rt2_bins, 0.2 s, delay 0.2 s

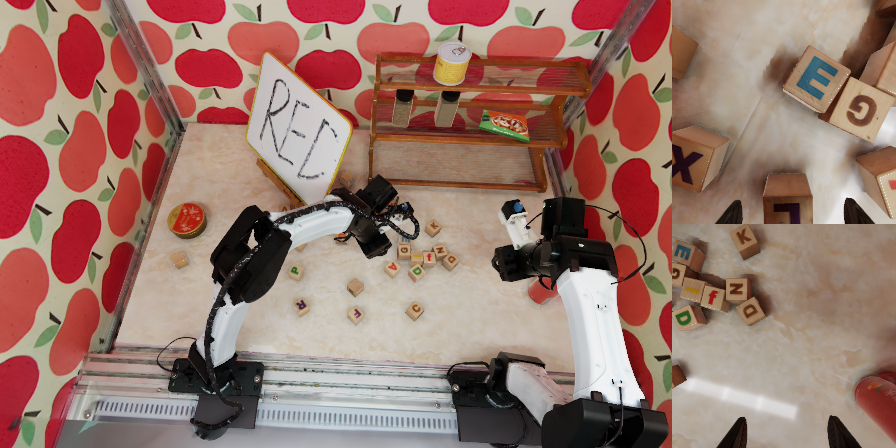R 230 -303 180, 40 11 -91, 27 -96 0, 48. L 332 -42 48, 17 -31 -93, -89 -46 -1, 55. Camera -149 27 955, 50 3 -86, 5 -100 -1

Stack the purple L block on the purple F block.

0 128 128 128 128 128 128 126 128 129 124 130 129 129 106
